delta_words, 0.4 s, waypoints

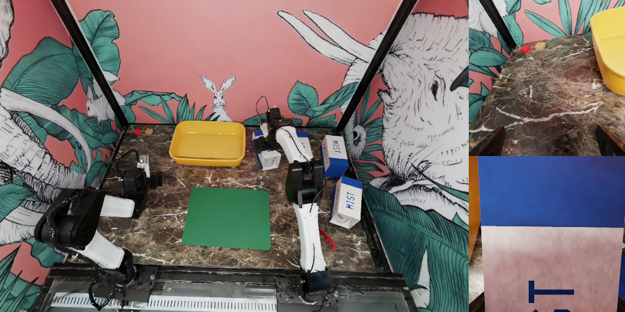R 149 805 655, -9 93 35, 97 1 23, 90. L -375 791 523, -20 40 90, 97 23 11, 95. Camera 878, 0 80 60, 100 0 0

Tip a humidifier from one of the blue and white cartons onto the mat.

R down 1 near 1 tipaway 0 close 11 L right 0
